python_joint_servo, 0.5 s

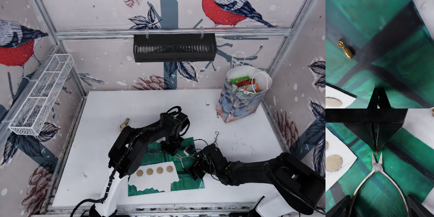R joints 39 88 24 20 -8 -9, 249 -68 18, 45 56 -70, 78 -62 0, 82. L joints -40 127 98 -60 8 -93, 306 10 16, -8 -9 -99, 79 -61 -1, 4. Camera -123 64 886, 64 0 -77, -2 -100 -1
right.servo_j([0.685, 1.542, 0.414, 0.354, -0.134, -0.158])
right.gripper.move(0.082)
left.servo_j([-0.698, 2.222, 1.706, -1.047, 0.140, -1.630])
left.gripper.move(0.004)

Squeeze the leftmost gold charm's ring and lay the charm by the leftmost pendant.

right.servo_j([0.685, 1.543, 0.414, 0.355, -0.135, -0.158])
right.gripper.move(0.064)
left.servo_j([-0.698, 2.220, 1.704, -1.044, 0.141, -1.630])
left.gripper.move(0.000)
